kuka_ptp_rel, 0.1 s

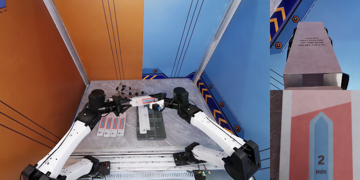R joints 21 63 48 -3 -34 -70, 295 -88 285, 53 81 -26, 55 -10 83, 48. L joints -28 65 60 -15 42 -106, 250 45 332, 31 -91 -26, 55 -6 83, 27. Camera -123 35 847, 67 -4 -74, -10 -99 -3

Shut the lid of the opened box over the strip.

R: GRIP(35.6)
L: PTP_REL {A1 -0.46, A2 0.87, A3 0.16, A4 0.79, A5 -0.37, A6 -0.20}
L: GRIP(26.2)
